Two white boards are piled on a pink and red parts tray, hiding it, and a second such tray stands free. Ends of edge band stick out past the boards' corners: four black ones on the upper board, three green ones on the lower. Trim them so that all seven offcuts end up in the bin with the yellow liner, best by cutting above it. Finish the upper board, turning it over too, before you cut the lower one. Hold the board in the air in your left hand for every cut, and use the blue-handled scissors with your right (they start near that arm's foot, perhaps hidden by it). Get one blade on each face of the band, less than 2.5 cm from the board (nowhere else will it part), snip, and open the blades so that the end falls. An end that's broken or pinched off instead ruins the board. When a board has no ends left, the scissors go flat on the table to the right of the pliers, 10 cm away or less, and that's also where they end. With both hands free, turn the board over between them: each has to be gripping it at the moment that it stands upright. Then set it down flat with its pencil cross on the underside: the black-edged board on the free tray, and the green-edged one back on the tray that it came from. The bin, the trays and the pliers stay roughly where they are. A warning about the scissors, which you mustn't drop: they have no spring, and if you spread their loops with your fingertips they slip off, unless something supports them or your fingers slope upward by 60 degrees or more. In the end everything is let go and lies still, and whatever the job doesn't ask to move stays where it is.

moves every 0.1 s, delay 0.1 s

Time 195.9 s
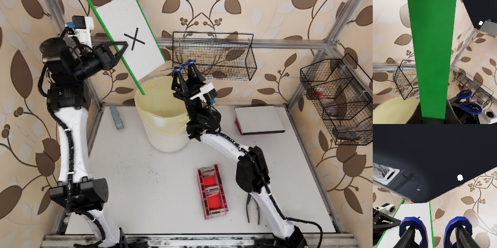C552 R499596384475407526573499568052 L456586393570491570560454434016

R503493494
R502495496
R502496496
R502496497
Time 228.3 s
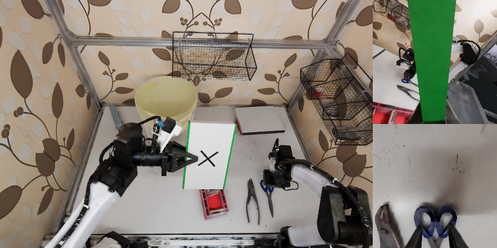C552 R598722342499598519600502492032 L510631323599510504508453412016

R466449500510481510500
R463458497509478510500
R462460498511476510500
R462458500514476510500
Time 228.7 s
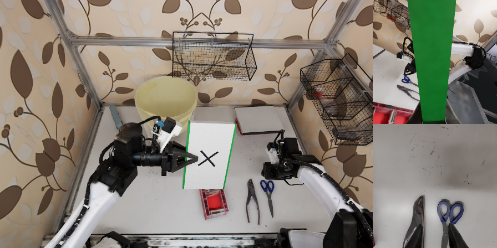C552 R589706344487594530599511508032 L510631323599510504508453412016

R462456500515476511506
R462455499516476511506
R462454497517476511505
R462453495518476511500
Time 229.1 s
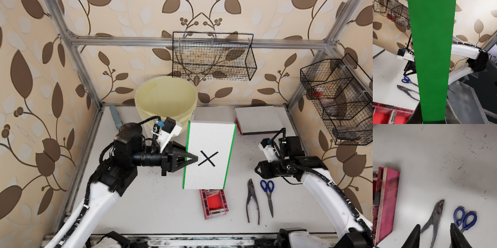C552 R579695344470588538593518531038 L510631323599510504508453412016

R462451495519477512500
R462449496520479513500
R462448497521481516500
R462446499522483518500
